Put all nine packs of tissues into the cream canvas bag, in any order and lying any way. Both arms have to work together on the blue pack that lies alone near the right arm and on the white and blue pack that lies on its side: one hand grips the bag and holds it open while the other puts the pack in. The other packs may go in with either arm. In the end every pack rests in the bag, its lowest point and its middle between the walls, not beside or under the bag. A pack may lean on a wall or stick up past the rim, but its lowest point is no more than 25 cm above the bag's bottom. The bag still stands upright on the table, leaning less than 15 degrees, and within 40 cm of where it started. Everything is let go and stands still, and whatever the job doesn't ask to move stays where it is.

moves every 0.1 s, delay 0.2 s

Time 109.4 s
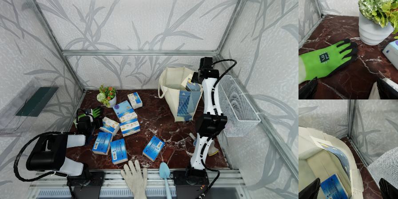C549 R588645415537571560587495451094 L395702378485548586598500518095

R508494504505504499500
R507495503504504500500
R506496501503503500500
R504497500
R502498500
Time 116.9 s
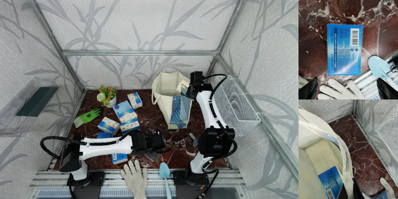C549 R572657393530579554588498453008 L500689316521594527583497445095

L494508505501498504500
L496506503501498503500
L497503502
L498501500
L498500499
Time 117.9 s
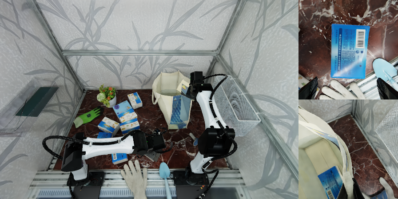C549 R573656393531578554588497453008 L499692318517594529585501447095

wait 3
L501505499500501500500
L502510500500502500500
L504521500500503499500
L508529501500505498500
L511532503500505498500
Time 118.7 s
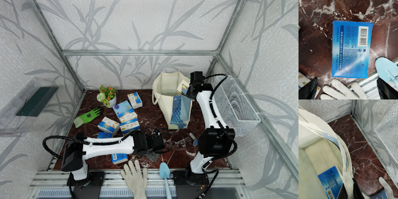C549 R573656393531579553588497453008 L497694318515595529585503447095

L513530504500504497500
L515525505500503495500
L514520505500502495500
L514513504500502495500
L512512503500502496500
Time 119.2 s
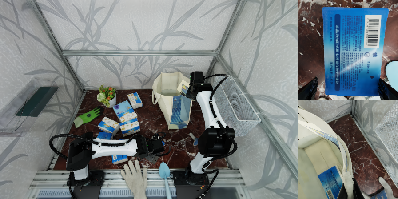C549 R573656393531579553588497453008 L497706318514595528583505445095

L510511503500502496500
L509512502500502497500
L508511502499502497500
L508509502499502497500
L507508502499502497500
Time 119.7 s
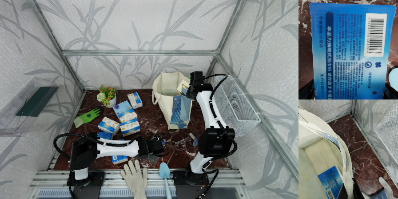C549 R573656393531579553588497453008 L499711319515595529583503445095

L507509502
L507509501
L507507500
L507504500
L506502500
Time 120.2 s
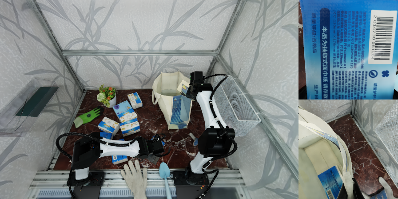C549 R573656393531579553588497453008 L499714320516595529583503444095

L506502500
L504502500
L503502499
hold
hold
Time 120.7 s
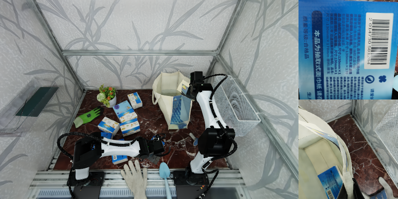C549 R573656393531579553588497453008 L501714320518594528582501443095

hold
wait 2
L499500500500500501494
L499499500500500501494
L499499500500500501489
L500499500501500500489
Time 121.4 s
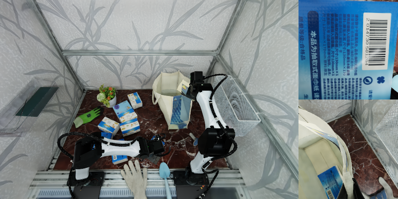C549 R573656393531579553588497453008 L501715320518594527582501443090

L500498500501500500489
R499499501 L500498500501500500489
R499500501 L499494500500500500489
L499490500501500500489
L498474498501500500489
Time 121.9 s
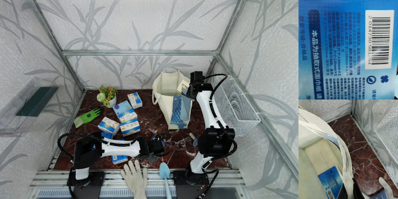C549 R573656393531579553588497453008 L501715320518594527582501443077

L499457497501500500494
L498433501500502497494
L499413507499504492494
L498402515498509486504
L494402522497512484500
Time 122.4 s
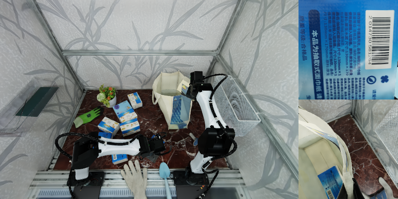C549 R573656393531579553588497453008 L500703320517595526581502442077

R496500499 L490408527499517483500
R492500498 L490413526500521482500
R482500495500498500500 L492413524505525479500
R473500492 L494411524509527476500
R463500484500498500500 L495407523515528474500
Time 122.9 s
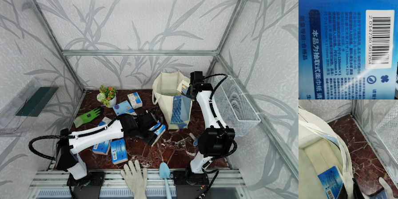C549 R572656393531578553588496453008 L497671334539590520571485431077

R460500476 L496404524519529472500
R463500466499501501500 L496407521524529473500
R466500461 L496410519527528474500
R473500457499502500500 L499420512526525477500
R477500454499502500500 L501426508526522479500
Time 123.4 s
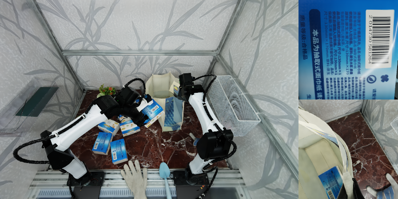C549 R557656389528578556591497459008 L492647347562575521550483415077

R484500450499500499500 L504438503522518482500
R488500449499499499500 L504448500518514484500
R494499447499497498500 L505457497514510487500
R499499446500496498500 L505463496511507489500
R505500446500494498500 L505465496510506489500
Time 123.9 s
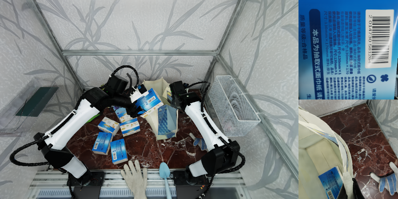C549 R545656372522579557594499465008 L491633352576562520531493405077

R510500447500493497500 L505466497509505489500
R515500457500493497500 L504468497509504490500
R518501466499492497500 L504468498508503490500
R518502481499494498500 L503470498508503491500
R517503492498497498500 L501475498507502493500
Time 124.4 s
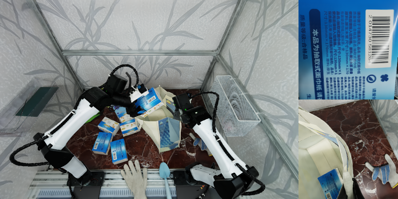C549 R546655355518578560596499473008 L491631352578560519528495404077

R512504498498498498500 L500484498504501495500
R508504499499498498500 L500494499
R506504498499498498500 L501502501
R504504497 L501506502
R504504497 L500506502
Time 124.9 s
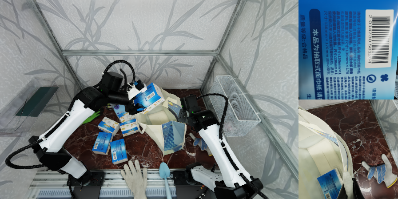C549 R551655353515578560597499476008 L492623351583552521525500403077

R503504497 L500506502
R503503497 L500506502
R503503496 L501506501
R503502497 L501506501
R502501497 L501506501
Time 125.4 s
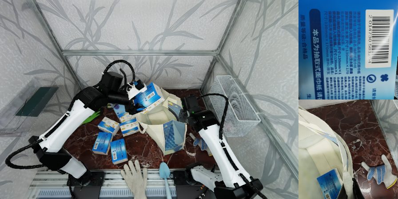C549 R551655353515578560597499477008 L492623351583551521525500403077

R502501498 L501506501
R502501498 L501506501
R502501498 L500505501
R501501499 L500505501
L500504500
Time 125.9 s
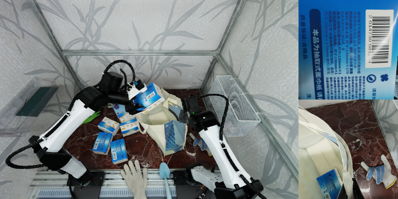C549 R551656353515578560597498478008 L492623351583552521525500403077

L500503500
L499503500
L500503500
L500502500
hold
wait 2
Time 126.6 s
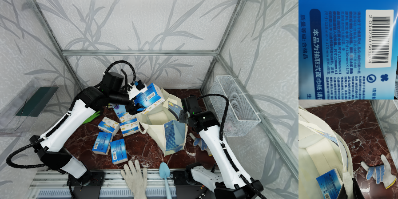C549 R552656353515578560597498478008 L492624351582553521525499403077

hold
hold
hold
hold
hold
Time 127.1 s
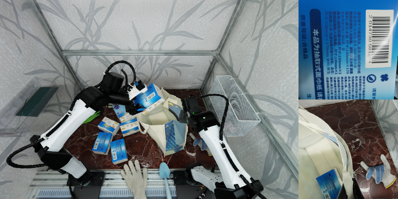C549 R552656353516579560597497478008 L492624351582553521525499403077

hold
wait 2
L502505502500499504500
L504512504500498507500
L508530511500496516500
L511546514500495525500
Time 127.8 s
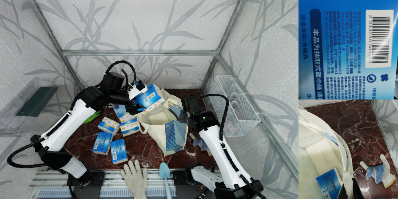C549 R552656352516579560597497477008 L492625352581554522526499404077

L512558518502495532500
L509565520504496536500
L503567520507498538500
L499565521510501539500
L495565523511503538500
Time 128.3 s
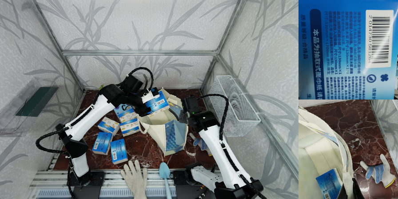C549 R552656352516579559597497477008 L500644359560577524529508405077

L493565525510504538500
L489564528507500532500
L487560529505497526500
L484554528502492518500
L487546528501489511500
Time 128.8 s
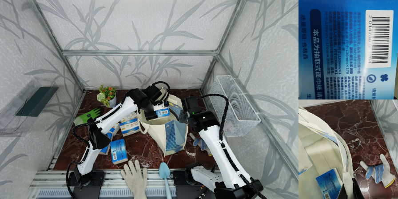C549 R552656352516579559597497477008 L503671368524592530519526405077

L489543526501488505500
L491543525502487502500
L494544517501491501500
L495543511502493501500
L495541508502495501500
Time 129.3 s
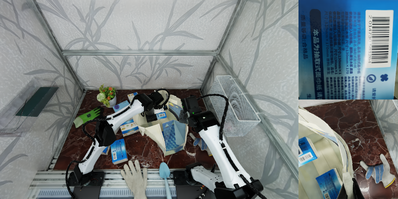C549 R552656352516579559597497477008 L501690376511594531525528407077

L493537506501496502500
L491526504501496502500
L489522502500496503500
L488518501500496504500
L487514501499497505500
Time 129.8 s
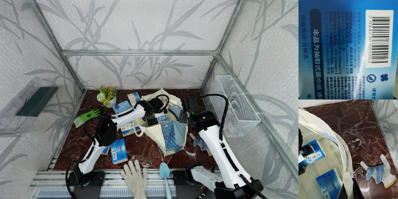C549 R552656353516579560597497478008 L503703378513593533528529408077

L486511500499497505500
L486510500499497505500
L486510500499497505500
L486509500499497505500
L486508500499497505500
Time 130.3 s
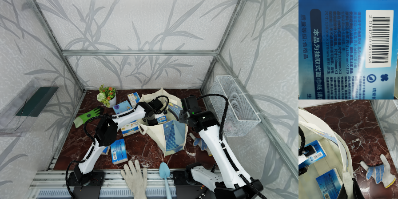C549 R552656353516579560597497478008 L503706378514593534528529409077

L487507499499497505500
L488506499498498505500
L489504499499498504500
L491503500499499503500
L492503500499499503500
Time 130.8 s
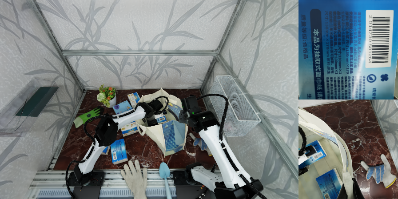C549 R551656353515579560598498478008 L502707378512593534529530409077

R502499500 L494501500
R502499500 L496500501
R503499500 L497500501
R503499500 L498499501
R503499500
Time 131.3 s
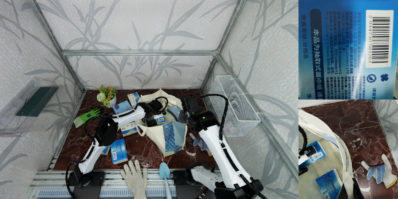C549 R551656353515579560598498479008 L501708378510594533529529409077

R503499500
R503499500
R503499500 L501499502
R503499500 L501499501
R503499500 L501499501
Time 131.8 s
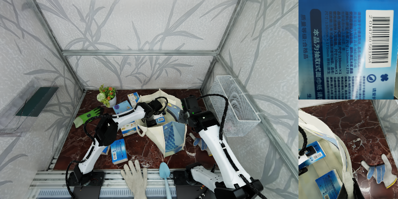C549 R551656353515579560598498479008 L500708378509594533529529409078

R502499500 L501499501
R502499500 L502499501
R502499500
R502499500
R502499500
R502499500 L502501499
R502499500 L502501499
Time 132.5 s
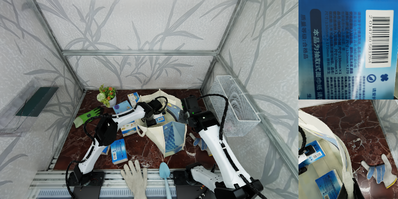C549 R551656353515579560598498478008 L500707378509594534530530409078

R502499500 L502501499500501500518
R502499500 L502501499500500500518
L502500499500501499512
R500501498 L502499501
R498501498 L502492500
R497501498 L502487499
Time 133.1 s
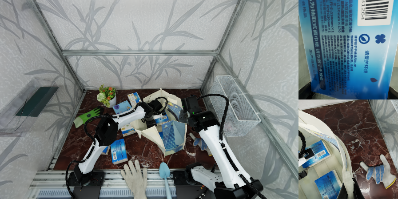C549 R552655353517578560597498476008 L499708378507594533529529409094

R497501498 L501472497
R497501498 L501457494
R497501498 L502441489502503499500
R497501498 L501433484504505500500
R497501498 L499426476507508501500
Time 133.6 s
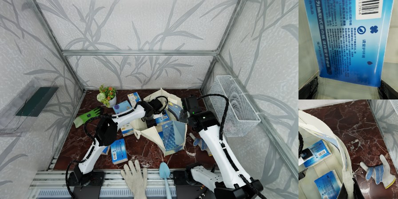C549 R552655353517578560597497476008 L500702377507594532528529408094

R496501499 L498418470509511501500
R496501499 L496408469511509497500
R496501500 L495400471512506492500
R496501500 L485402473510499486500
R495500501 L478407474507494482500
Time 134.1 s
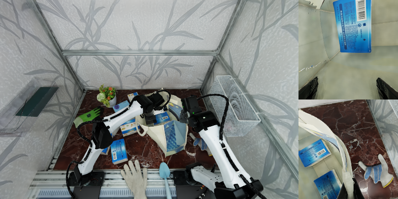C549 R553656352519578559597495476008 L497676372508591541522539411094

R495500501 L466423477501486479500
R495500501 L459436482496479477500
R496500501 L456456487491473476500
R496500501 L459471488488471477500
R496500501 L465483487487471477500
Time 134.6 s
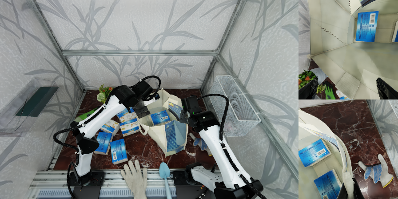C549 R553656352519578559597495476008 L485650368516586549543539419094

R496500501 L469490486486470478500
R496500501 L471495487486469479500
R497500501 L472495488487468480500
R497500501 L473499488487468481500
R498500501 L473501489488467483500
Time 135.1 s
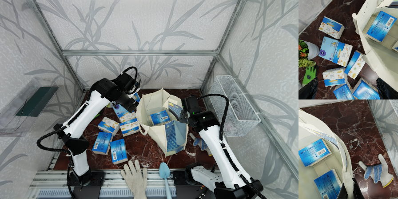C549 R553656352518578559597496477008 L466645369512589544580517443094

L474505489489466484500
L474508490489466486500
L475511491490465487500
L476512492491464488500
L477515492491464489500
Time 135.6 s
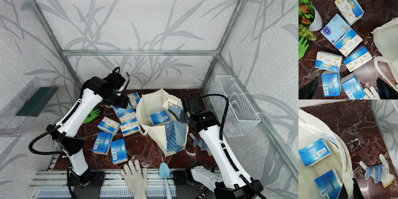C549 R552656352517579559597496477008 L450650369504593535599501484094

L477515492492464490500
L477516493493463492500
L478518493494463493500
L478521494495463494500
L477524495495462495500
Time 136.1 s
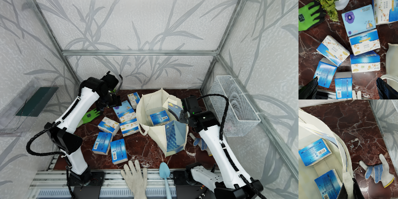C549 R552656352517579559597496477008 L437659370495597524594497533094

L477527498497462496500
L478529500499461498500
L479539501499463499500
L481546503500465499500
L487549504501474499500
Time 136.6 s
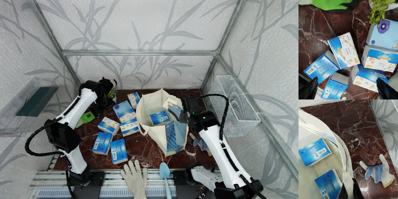C549 R552656352517579559597496477008 L424671369486598510568502574094

L494547506503483498500
L503536508504491498500
L507526508504496498500
L508514507504499498500
L508508504503500498500
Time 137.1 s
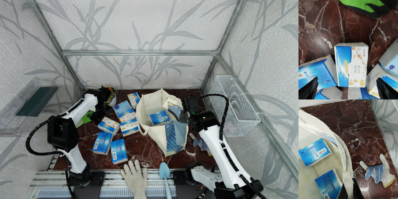C549 R552656352516579559597497477008 L417688368482598503544505590094

L507505501
L507504499
L506504497
L506504496
L506503496
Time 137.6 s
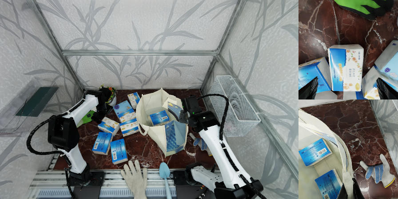C549 R552656352516579559597497478008 L417690370483598507543501590094

L506501498
L505500499
L504499499
L503499498
L502499499
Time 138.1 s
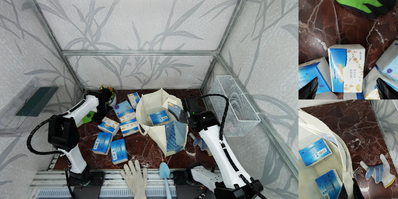C549 R552656352516579559597497477008 L417691370483598506543502590094

L501499499
L501498500
hold
L500498500
hold
